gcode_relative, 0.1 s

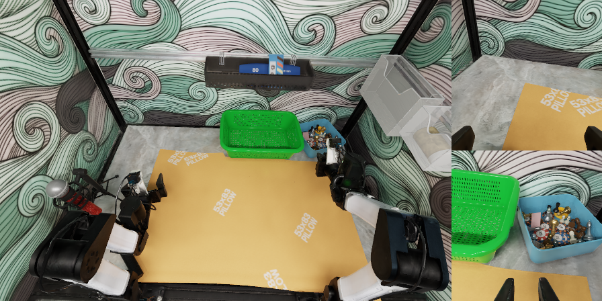R 471 -343 152, 93 5 -35, 8 -99 7, 22. L 358 317 120, 98 14 -11, 15 -99 8, 94. Camera -58 18 814, 63 2 -78, 4 -100 1

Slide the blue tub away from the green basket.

T1 G91 G1 X15.0 Y-3.0 Z-0.2 A-0.7 B3.5 C1.2 S22.1
